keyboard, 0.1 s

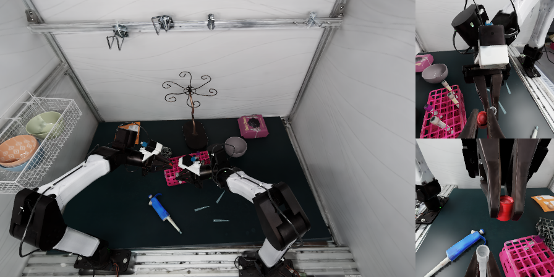R -122 697 389, -96 26 -3, -3 0 100, 10. L -155 640 406, 96 28 -8, -8 1 -100, 13. Camera 876, -1 77 64, 100 1 0

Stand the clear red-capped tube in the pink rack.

R> w3 e1 x10 L> a17 f13 w9 q6 x13
